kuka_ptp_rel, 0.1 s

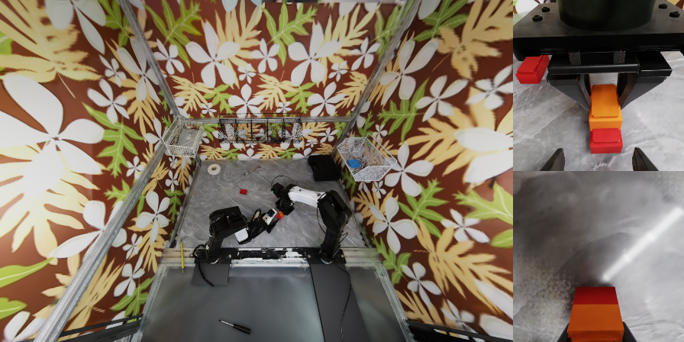R joints 38 106 68 -52 0 88, 245 -101 36, -2 -1 -100, -75 -66 2, 30. L joints -65 111 22 71 -15 -3, 205 -42 53, 60 -73 -33, -77 -64 0, 50. Camera -138 52 922, 64 2 -77, 0 -100 -2

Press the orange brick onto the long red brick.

R: PTP_REL {A1 -1.51, A2 0.25, A3 1.11, A4 -0.41, A5 -0.01, A6 -2.86}
R: GRIP(0.0)
L: PTP_REL {A1 -0.02, A2 0.18, A3 0.09, A4 -0.19, A5 -0.09, A6 -0.03}
L: GRIP(51.3)
